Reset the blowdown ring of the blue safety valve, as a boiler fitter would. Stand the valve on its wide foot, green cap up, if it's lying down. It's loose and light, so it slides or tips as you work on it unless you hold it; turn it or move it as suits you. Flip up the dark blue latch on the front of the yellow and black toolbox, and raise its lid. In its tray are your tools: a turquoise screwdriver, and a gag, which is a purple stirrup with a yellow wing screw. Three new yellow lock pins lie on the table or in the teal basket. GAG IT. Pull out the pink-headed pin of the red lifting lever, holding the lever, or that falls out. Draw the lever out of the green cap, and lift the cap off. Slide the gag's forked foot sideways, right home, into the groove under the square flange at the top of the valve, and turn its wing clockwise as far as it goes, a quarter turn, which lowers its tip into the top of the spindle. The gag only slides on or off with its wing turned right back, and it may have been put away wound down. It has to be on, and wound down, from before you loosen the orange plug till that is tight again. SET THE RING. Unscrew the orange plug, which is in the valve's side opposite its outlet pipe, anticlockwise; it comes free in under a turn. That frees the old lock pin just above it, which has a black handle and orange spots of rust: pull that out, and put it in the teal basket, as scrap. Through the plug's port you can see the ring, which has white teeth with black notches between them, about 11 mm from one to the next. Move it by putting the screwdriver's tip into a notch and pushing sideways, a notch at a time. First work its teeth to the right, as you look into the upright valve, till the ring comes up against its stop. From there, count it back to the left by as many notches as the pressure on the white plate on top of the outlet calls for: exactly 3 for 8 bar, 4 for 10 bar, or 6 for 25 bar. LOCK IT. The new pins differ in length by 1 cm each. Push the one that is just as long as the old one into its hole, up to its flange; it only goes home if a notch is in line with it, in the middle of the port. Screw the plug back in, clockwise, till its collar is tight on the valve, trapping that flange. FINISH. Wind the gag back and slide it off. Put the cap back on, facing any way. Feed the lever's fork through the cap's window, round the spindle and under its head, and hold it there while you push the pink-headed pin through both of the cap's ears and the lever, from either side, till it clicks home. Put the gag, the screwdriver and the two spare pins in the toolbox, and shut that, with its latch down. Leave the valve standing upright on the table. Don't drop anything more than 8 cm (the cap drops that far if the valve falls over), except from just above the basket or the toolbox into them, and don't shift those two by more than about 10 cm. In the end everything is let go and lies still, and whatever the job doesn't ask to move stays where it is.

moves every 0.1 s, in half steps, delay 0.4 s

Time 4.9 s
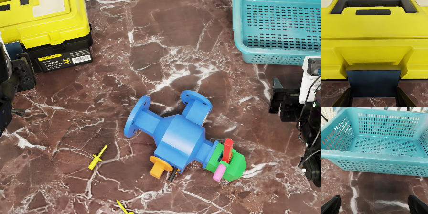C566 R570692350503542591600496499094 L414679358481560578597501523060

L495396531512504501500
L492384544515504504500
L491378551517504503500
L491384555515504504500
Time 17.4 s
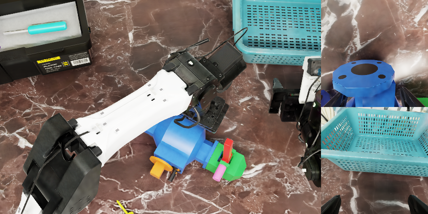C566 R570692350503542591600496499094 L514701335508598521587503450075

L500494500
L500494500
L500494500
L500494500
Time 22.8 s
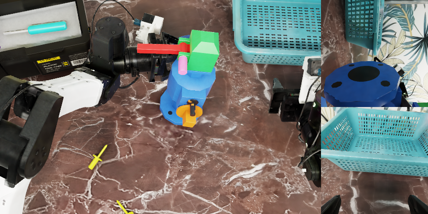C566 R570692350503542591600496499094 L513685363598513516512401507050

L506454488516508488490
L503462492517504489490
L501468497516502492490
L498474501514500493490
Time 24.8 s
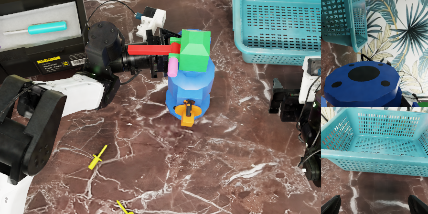C566 R570692350503542591600496499094 L513677361599498511499400497050

L501532497
L501538497
L499542498
L500542500
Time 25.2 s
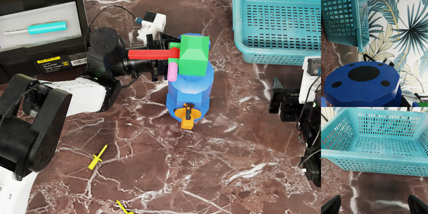C566 R570692350503542591600496499094 L513680361599498511498400497050

L500536500
L500530500
L500524500
L500522500
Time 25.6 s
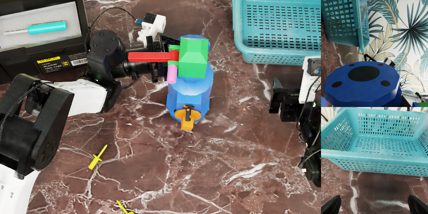C566 R570692350503542591600496499094 L513682361599497511497400496050

L501522497
L500520500
L500516500
L500516500
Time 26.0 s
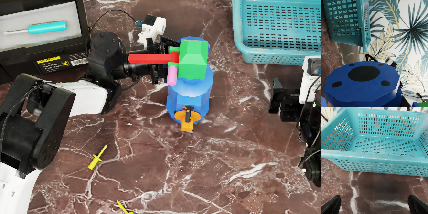C566 R570692350503542591600496499094 L513683361599497511498400496050

L500514500
L500514500
L500514500
L500514500
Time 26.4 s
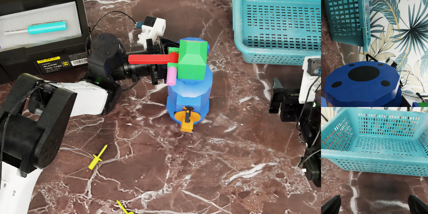C566 R570692350503542591600496499094 L513684361599497512497400497050

L500514500
L500512500
L500512500
L500512500
L500512500
L500512500
L500512500
L499510498
L499510498
L499510498
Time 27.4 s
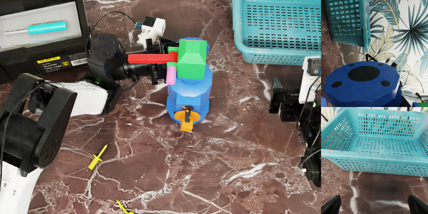C566 R570692350503542591600496499094 L513684361599497512497400498050

L499510498
L499510498
R471480472496500502460 L500504500501500502524
R443460446492502502460 L500500500501500502524
R419440424490504503466 L500500500499500503522
R418438418487508504487 L500488500
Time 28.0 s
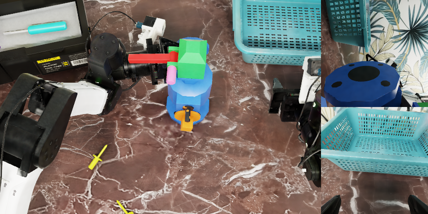C566 R570692350503542591600496499094 L513684361599497512497400498050

R430460420477514502493 L471482496
R436470427471518501500 L443480492
R432460437473520500500 L415480486495504498500
R433454439477522498500 L396480482493504499500
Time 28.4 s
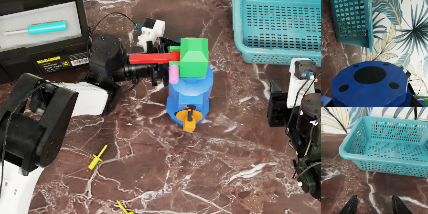C566 R558682344497540592600498504046 L513687362599499512499400496073

R434450446479524497500 L424480481492506497500
R434452452478524495500 L461478479492508497500
R432456460477524493500 L481474465497512499500
R432456464479524493500 L479472452501512502500
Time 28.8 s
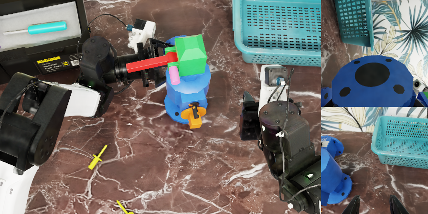C566 R540673333494548587600500506043 L506688362599498514499400494074

R429454472481522494500 L469466435508514503500
R429452477483520493500 L464464422513518505500
R426452485485518492500 L463462415519522506500
R423450488484518490500 L463456414523522507500
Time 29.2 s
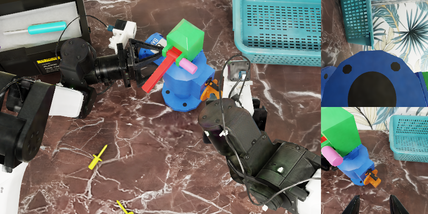C566 R522662327496556583600503503043 L497688362599498516499400493075

R462472490488516490500 L463454415525522506500
R502494490494514487500 L460452417525520506500
R535510490495512485500 L457446425527518505500
R530504494498508487500 L452440432530514503500
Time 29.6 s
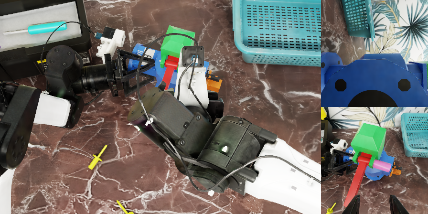C566 R503652326498562578600505499043 L490687354599501514503401488075

R523500498502506490500 L452432437536516505500
R518496500503506492500 L454436433538516506500
R514496502504506494500 L455438431539520508500
R510496502503504496500 L454448424537520509500
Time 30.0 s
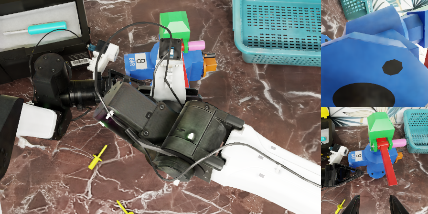C566 R498650324501566575600503496043 L485686342600505506506403477075

R504496503 L454454424537522511500
L454454424539522512500
L456446423544524512500
L456434423549526514500
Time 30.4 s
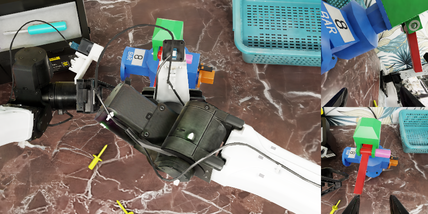C566 R500650324506565576600499493043 L477678334599510501510413452075

L460426431554526516500
L466426439555526518500
L474432450551524518500
L484442463544522517500
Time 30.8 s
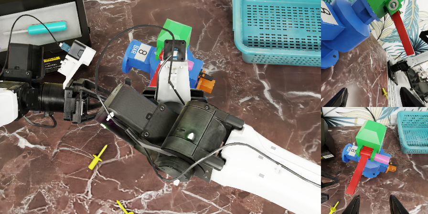C566 R501650324506565576600499492043 L472676330598518496511425435075

L494444483541520516500
L501442502541516516500
L518438533545516516500
L533440559547518519500
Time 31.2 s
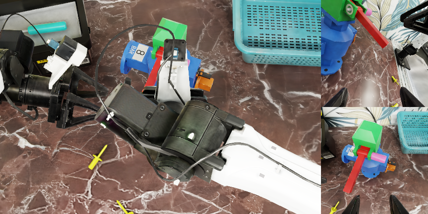C566 R501650324506565576600499492043 L468669328596527492507449414075

L549442583547518519500
L554448594545516520500
L533466555525508515500
L515478517504500509500
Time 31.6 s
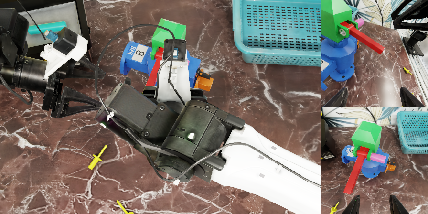C566 R501650324506565576600499492043 L469661333592538492501478402075

L499486485489496505500
L498482481487496502500
L498480483487494500500
L499478485487494500500
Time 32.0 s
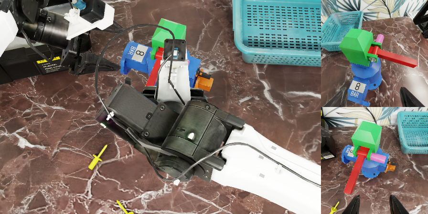C566 R501650324506565576600499492043 L477656349588547495491507401075

L500478487488494499500
L499478489492496497500
L500478491
L501478493
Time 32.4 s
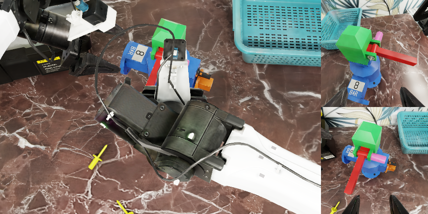C566 R500650324506565576600500492043 L477657348587549494491506401075

L502480495
L501482497
L502490499
L502496499
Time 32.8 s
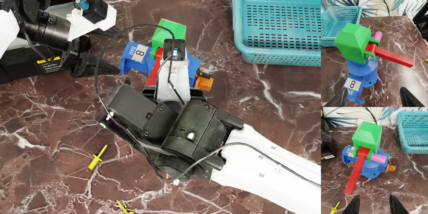C566 R500650324506565576600500492043 L476656347587550493493500400075

hold
hold
hold
hold
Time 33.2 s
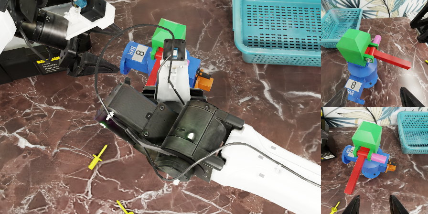C566 R500650324506565576600500492043 L476654347587549494493501400075

hold
hold
R509500509500476500500 L507488488500476500467
R519498520499452498500 L516472472498452501467
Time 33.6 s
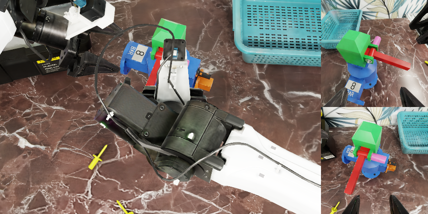C566 R500650324506565576600500492043 L477654346587548494493501400075

R527494524502430499500 L521458465500432500482
R526472530506420504500 L528438484511420499500
R507464528508410507500 L526452507510410497500
R493470523509404505500 L519476522503402496500
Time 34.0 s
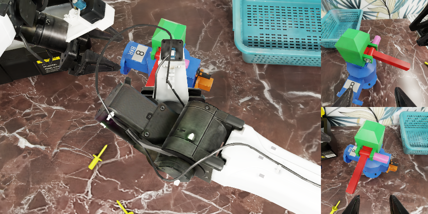C566 R500652325503566575600498498043 L476655344588548496497497400051

R490482520508402503500 L514492529498398496500
R490488512508398503500 L509494527500394496500
R492484506506398504500 L501496524502392495500
R494482501507396505500 L494502521505390496500
